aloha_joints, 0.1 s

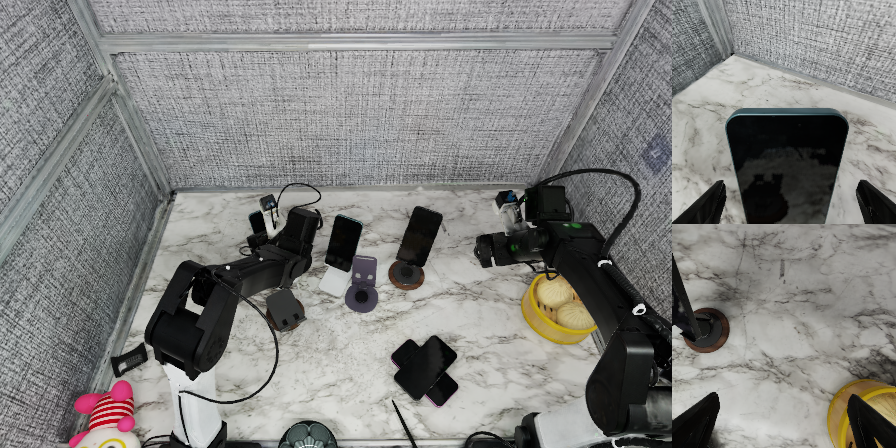R joints -2 85 70 -42 -7 -10, 381 -300 186, 55 9 -83, 17 -99 1, 91. L joints -25 109 66 2 -46 -31, 477 215 137, 78 43 -45, 48 -88 -1, 90. Camera -140 57 896, 64 0 -77, -1 -100 -1
[-0.433, 1.898, 1.157, 0.028, -0.809, -0.547, 0.98, -0.040, 1.490, 1.223, -0.734, -0.125, -0.180, 0.99]

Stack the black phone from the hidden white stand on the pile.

[-0.407, 1.920, 1.168, 0.047, -0.784, -0.526, 0.99, -0.040, 1.490, 1.223, -0.734, -0.125, -0.180, 1.00]
